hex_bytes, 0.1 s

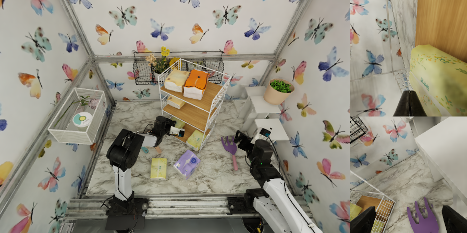R 373 682 418, 10 32 94, 88 41 -24, 89. L -11 783 589, 51 41 76, -21 91 -35, 0. Camera 878, -1 77 63, 100 1 0

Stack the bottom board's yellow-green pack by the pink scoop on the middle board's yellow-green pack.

80080080080080080000080D90A80472F7FC7F4FFF
